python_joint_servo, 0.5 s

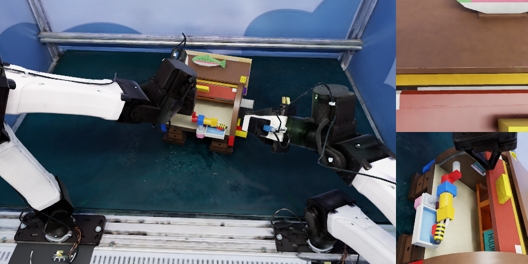R joints 22 27 25 -19 -31 -64, 184 -138 203, 55 77 -33, 65 -14 75, 27. L joints -56 84 53 -4 -39 -23, 308 31 181, 87 -18 -46, -21 -98 -1, 0. Camera -296 -34 686, 67 3 -74, 4 -100 0
right.servo_j([0.381, 0.465, 0.443, -0.339, -0.534, -1.116])
right.gripper.move(0.027)
left.servo_j([-0.979, 1.467, 0.931, -0.071, -0.681, -0.409])
left.gripper.move(0.000)

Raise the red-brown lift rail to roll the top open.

right.gripper.move(0.028)
left.servo_j([-0.939, 1.506, 1.026, -0.156, -0.626, -0.412])
